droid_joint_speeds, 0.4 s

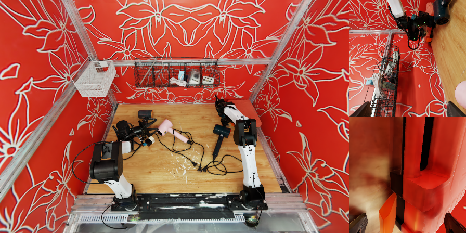R joints 6 147 127 -66 43 -2, 512 -372 42, 11 -69 -72, 5 -72 69, 87. L joints 6 96 38 58 72 89, 369 185 210, 42 -91 -1, -1 0 -100, 85. Camera -137 68 877, 65 0 -76, -1 -100 -1

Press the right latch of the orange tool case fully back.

[-0.01, 0.01, 0.02, -0.02, -0.01, 0.00, 0.10, 0.00, 0.00, 0.00, 0.00, 0.00, 0.00, 0.12]
